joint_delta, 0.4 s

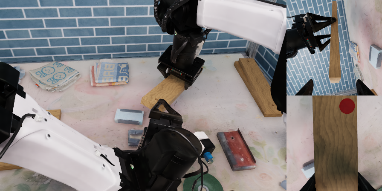R joints 28 117 107 -67 9 62, 408 -120 147, 27 -3 -96, -56 -82 -13, 58. L joints -76 109 52 38 -71 84, 256 -54 166, 99 -6 -10, -9 22 -97, 66. Camera -124 1 561, 75 -4 -66, -3 -100 3

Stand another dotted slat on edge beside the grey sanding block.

R500503499498499499460 L534529514559545545499
